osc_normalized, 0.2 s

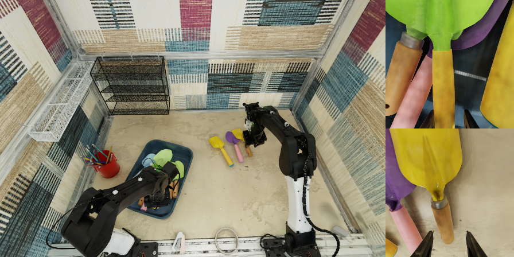R 450 -237 52, 4 -1 -100, 8 -100 2, 42. L 177 221 27, 0 16 -99, 16 -97 -16, 36. Camera -116 64 876, 64 -1 -77, -3 -100 -1

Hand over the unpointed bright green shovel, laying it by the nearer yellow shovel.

[-0.002, -0.005, -0.008, -0.001, 0.003, -0.001, 0.10, 0.000, 0.000, 0.000, 0.000, 0.000, 0.000, 0.25]
